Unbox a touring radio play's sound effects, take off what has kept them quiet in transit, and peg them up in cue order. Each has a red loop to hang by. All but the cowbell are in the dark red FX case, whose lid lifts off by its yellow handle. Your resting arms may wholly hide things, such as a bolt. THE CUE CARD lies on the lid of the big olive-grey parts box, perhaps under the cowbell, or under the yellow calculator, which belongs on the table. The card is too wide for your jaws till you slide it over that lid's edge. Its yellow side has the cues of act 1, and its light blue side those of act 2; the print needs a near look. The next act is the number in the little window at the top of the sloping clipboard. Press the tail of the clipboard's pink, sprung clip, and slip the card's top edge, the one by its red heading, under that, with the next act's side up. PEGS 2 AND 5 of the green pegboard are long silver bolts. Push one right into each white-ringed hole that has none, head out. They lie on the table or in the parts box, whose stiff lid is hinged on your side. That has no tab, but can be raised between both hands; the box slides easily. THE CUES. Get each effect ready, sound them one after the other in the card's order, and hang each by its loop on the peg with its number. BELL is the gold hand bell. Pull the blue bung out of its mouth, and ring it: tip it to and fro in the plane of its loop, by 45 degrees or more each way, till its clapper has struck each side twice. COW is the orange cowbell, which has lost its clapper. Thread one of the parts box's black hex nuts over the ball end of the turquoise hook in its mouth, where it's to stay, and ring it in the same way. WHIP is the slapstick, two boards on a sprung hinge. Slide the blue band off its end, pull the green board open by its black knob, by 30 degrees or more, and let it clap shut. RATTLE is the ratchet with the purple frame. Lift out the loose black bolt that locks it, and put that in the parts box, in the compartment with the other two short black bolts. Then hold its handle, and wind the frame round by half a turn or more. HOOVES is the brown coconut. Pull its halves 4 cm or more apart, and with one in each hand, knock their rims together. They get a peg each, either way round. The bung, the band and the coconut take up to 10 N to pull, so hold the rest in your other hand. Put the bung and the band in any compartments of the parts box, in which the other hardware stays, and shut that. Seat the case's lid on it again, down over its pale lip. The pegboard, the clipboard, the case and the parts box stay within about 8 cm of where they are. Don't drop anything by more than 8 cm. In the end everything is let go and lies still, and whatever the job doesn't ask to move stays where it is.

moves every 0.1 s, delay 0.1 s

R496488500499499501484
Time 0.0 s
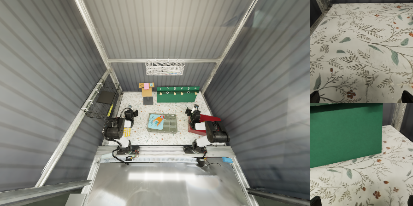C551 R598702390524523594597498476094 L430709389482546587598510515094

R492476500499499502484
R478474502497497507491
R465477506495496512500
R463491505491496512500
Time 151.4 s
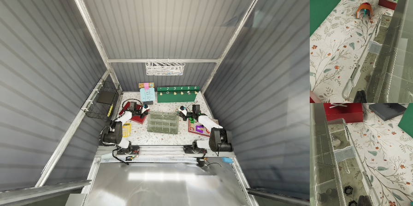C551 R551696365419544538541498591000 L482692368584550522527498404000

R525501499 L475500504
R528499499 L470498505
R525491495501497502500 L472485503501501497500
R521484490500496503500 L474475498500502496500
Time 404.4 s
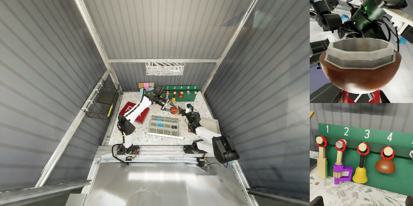C551 R563673381470492595595486528090 L536639345586536464550453572039

R480496463506482493500
R483503469503484494500
R483503470503483493500
R482504470503482492500
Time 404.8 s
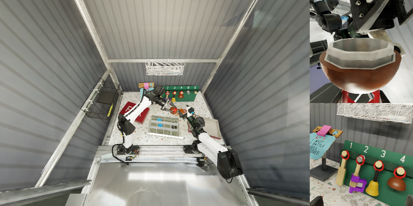C551 R558665369454480587588477541090 L536639345586536464550453572039

R485509477500486493500
R483505476502484493500
R482504476502482493500
R481502474503480492500
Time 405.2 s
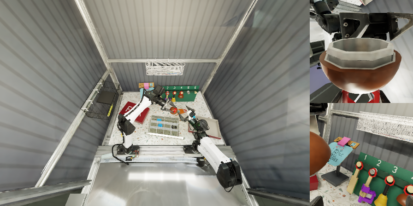C551 R553659360440474575579467552090 L536639345586536464550453572039

R479498473505478492500
R478496475506477492500
R478492477507477492500
R481487480508480494500
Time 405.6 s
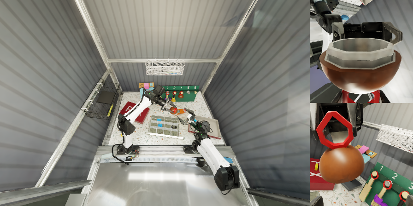C551 R548657352426472561566458562090 L536639345586536464550453572039

R484484483509483495500
R490487490506489497500
R495493497502494498500
R498497502
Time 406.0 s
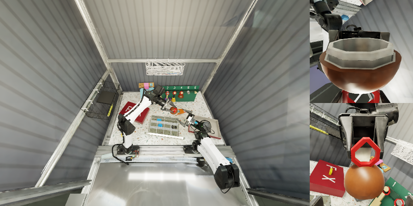C551 R543652346416471545553449567090 L536639345586536464550453572039

R500499505
R501500507497500500500
R501500507497501500500
R501500507497501501500
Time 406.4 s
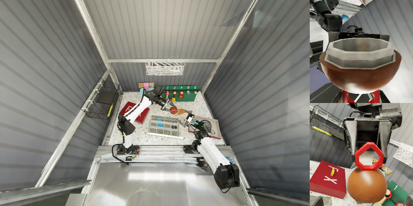C551 R543652345414471543552447568090 L536639345586536464550453572039

R501501505497500501500
R501502504
R501500502
hold
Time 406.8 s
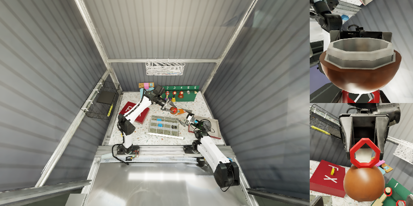C551 R543653347415472544552450569090 L536639345586536464550453572039

R500498499
hold
hold
hold
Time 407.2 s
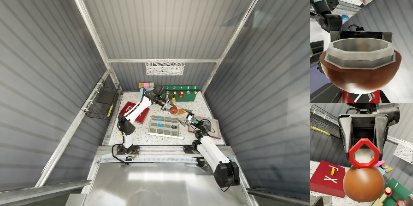C551 R543652347415472544552450569090 L536639345586536464550453572039

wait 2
R492499504
R485498510
R487499511
R488500514501502500500
